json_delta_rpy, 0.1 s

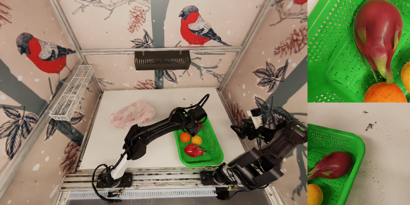R 215 -398 269, 74 40 -54, 42 -90 -10, 92. L 275 -154 172, 40 -29 -87, -77 -63 -14, 93. Camera -110 65 880, 63 0 -78, -2 -100 -2

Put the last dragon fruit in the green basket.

{"right": {"grip": 0.99}, "left": {"rotation": {"roll": -0.1, "pitch": 0.1, "yaw": -0.2}, "grip": 1.00}}
